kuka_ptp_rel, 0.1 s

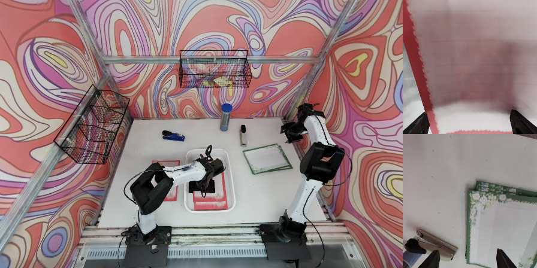R joints -17 122 114 -68 -9 59, 457 -417 137, 28 8 -96, -93 -24 -30, 59. L joints -52 105 67 -54 -4 -52, 196 66 30, 2 7 -100, 0 -100 -7, 82. Camera -123 64 882, 64 0 -77, -1 -100 0

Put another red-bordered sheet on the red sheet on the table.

R: GRIP(58.9)
L: PTP_REL {A1 -0.42, A2 1.24, A3 1.59, A4 -1.57, A5 -0.63, A6 -0.63}
L: GRIP(75.5)
